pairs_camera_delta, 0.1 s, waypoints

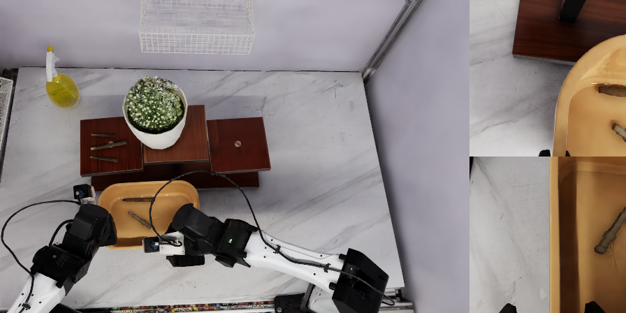R -154 214 1000, -67 23 70, -8 -97 23, 45. L -325 154 1017, -6 -23 97, 99 -16 3, 6. Camera 1145, 10 -38 -92

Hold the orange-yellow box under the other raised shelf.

R: position x=-13 y=+3 z=+13 rotation rx=-0.1 ry=-0.2 rz=+0.9 grip=+1 | L: rotation rx=-0.3 ry=+0.0 rz=-0.4 grip=-6
